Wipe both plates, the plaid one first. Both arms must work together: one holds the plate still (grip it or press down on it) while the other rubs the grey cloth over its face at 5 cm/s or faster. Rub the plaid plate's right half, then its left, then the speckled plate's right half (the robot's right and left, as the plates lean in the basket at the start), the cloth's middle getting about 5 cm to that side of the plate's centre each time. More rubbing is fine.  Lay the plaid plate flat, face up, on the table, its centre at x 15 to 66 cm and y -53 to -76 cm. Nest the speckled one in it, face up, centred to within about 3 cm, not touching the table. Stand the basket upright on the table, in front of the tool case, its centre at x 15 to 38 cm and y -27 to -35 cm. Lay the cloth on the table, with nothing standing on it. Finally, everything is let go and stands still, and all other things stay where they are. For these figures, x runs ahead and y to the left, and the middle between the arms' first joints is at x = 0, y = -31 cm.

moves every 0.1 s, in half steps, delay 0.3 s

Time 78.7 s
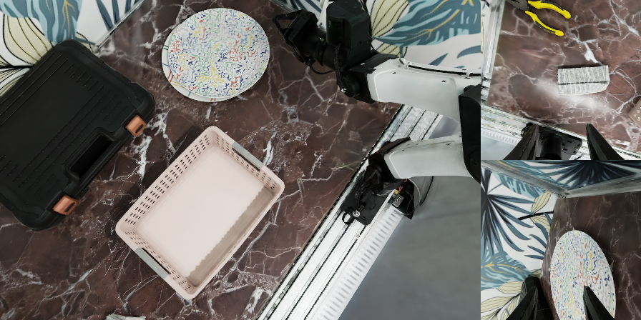C574 R518655371439538570548587494044 L434647191490599505525498597052

hold
hold
hold
hold
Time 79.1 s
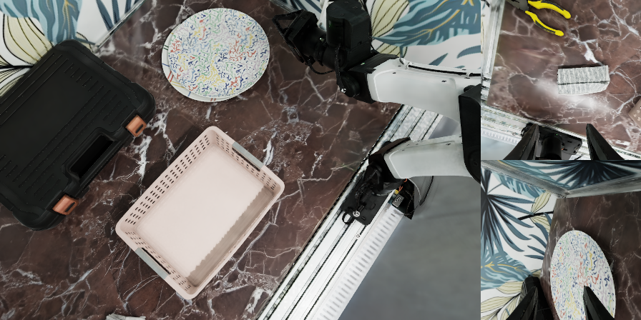C574 R518655371439538570548587494044 L434647191490599505525498597052

hold
hold
hold
hold
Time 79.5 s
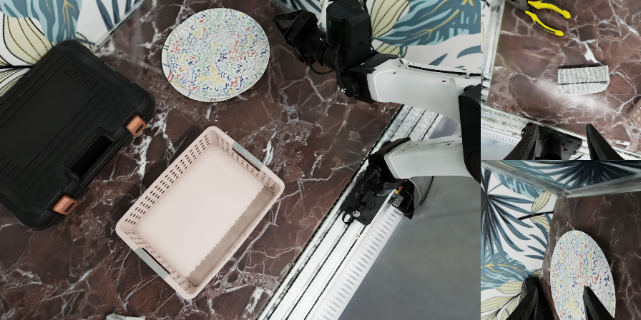C574 R518655371439538570548587494044 L434647191490599505525498597052

done
